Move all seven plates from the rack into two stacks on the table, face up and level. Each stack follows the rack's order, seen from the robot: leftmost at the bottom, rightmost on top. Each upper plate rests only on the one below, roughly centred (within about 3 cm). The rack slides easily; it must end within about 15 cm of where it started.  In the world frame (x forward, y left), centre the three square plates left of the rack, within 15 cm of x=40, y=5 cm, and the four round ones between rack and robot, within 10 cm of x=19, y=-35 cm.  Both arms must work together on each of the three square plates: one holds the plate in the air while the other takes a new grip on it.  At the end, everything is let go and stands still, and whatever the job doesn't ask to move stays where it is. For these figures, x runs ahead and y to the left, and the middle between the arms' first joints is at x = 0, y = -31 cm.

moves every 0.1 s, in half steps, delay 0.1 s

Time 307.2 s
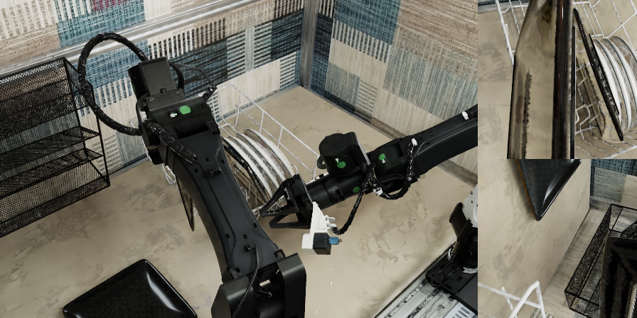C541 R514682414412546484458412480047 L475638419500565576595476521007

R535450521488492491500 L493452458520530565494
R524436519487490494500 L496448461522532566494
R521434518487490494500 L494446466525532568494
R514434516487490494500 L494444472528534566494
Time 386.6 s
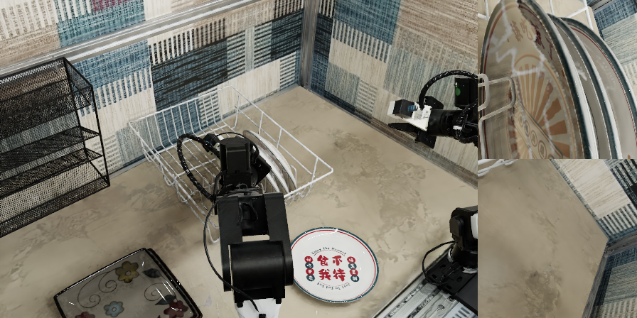C541 R587671478435541563525432569022 L507689463520538590563424518028

L504502511
L505504507
L507504502
L506506498
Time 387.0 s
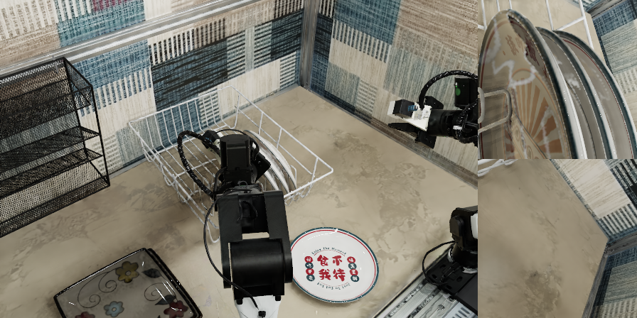C541 R587671478435541563525432569022 L507688465519537591563424518028

L506506498
L506506498
L506506498
L504506499
L504506499
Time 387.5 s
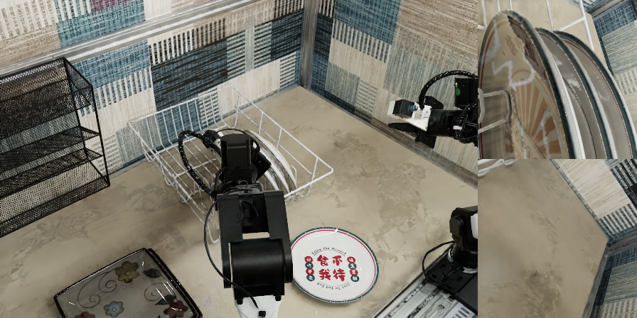C541 R587671478435541563525432569022 L507688465518538591563425518028

L503506497
L501506497
L501504497
L501504497
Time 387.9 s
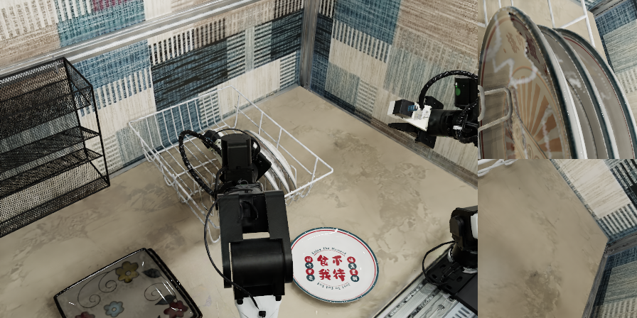C541 R587671478435541563525432569022 L507689465519538591563425519028

L501504497
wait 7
L513488502498500501472
L525472506498500501472
L517472506503500501489
L503470508509500501495
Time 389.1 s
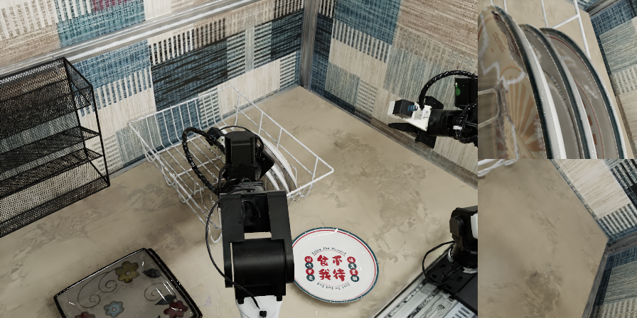C541 R587671478435541563525432569022 L509687465518538591563425518006

L493436505520502497495
L487402505528502494495
L472364493533502486495
L466324483539504479495
L469326484540502481495
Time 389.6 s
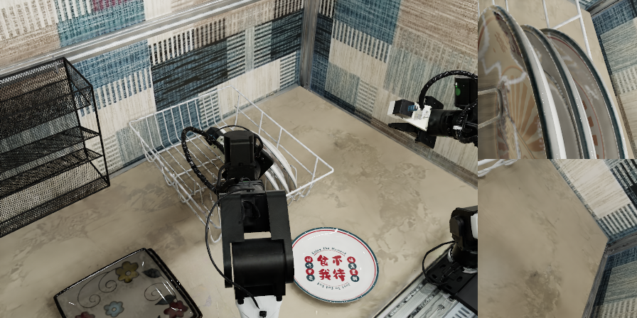C541 R587671478435541563525432569022 L508687465520538590561423519006

L477332489539502486495
L492356496538502494495
L482344479531504497495
L484350480529504498495
